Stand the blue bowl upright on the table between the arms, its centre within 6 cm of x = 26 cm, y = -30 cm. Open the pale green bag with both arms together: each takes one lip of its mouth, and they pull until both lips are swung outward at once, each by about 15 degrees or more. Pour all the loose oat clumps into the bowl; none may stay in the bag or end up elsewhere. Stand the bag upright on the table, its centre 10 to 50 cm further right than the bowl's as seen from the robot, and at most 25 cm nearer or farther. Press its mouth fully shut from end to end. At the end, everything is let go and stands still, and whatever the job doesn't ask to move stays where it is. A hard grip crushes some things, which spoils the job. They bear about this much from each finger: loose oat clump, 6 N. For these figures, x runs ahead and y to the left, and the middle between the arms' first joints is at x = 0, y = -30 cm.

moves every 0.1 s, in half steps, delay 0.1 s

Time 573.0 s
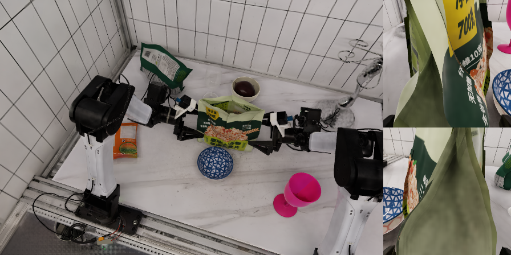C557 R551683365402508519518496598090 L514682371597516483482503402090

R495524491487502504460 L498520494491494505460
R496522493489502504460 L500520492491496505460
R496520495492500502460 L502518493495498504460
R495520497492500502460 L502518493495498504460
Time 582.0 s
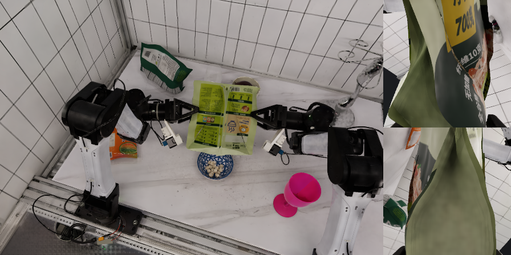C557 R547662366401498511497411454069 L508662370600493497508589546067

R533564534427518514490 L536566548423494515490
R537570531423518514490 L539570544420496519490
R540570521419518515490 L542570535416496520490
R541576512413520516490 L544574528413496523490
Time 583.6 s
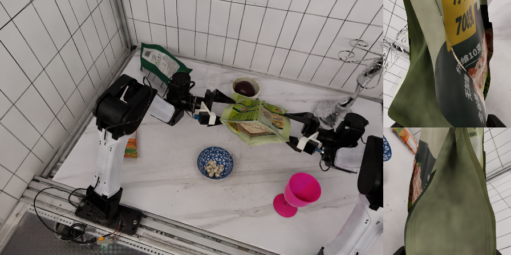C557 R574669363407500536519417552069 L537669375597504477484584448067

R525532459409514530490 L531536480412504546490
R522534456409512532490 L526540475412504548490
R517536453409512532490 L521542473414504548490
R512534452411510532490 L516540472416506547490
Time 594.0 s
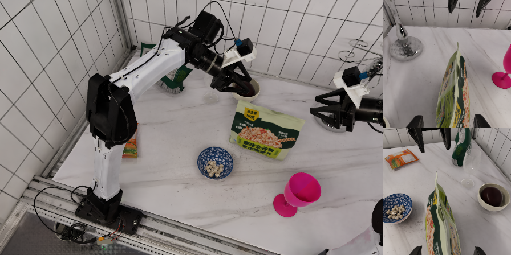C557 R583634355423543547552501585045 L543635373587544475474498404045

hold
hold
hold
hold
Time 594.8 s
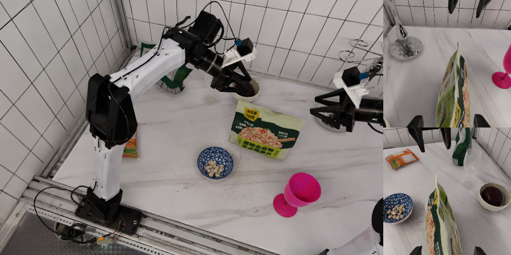C557 R583634355423543547552501585045 L543635373587543475474498404045

hold
hold
hold
hold
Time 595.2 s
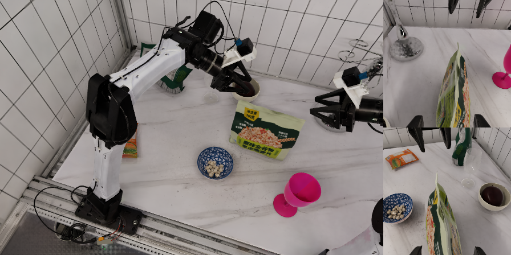C557 R583634355423543547552501585045 L543635373587543476474498404045

done
